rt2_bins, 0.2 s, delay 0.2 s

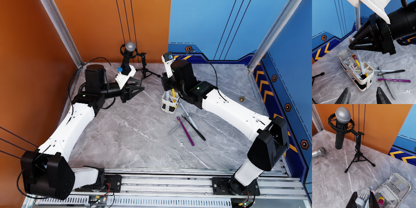R 423 11 276, 80 37 -46, 45 -89 6, 14. L 342 123 293, 42 -86 -28, -90 -44 1, 34. Camera -98 44 849, 53 1 -85, 2 -100 0

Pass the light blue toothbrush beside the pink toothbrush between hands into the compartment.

0 125 126 106 126 130 128 255 128 128 128 128 129 128 159
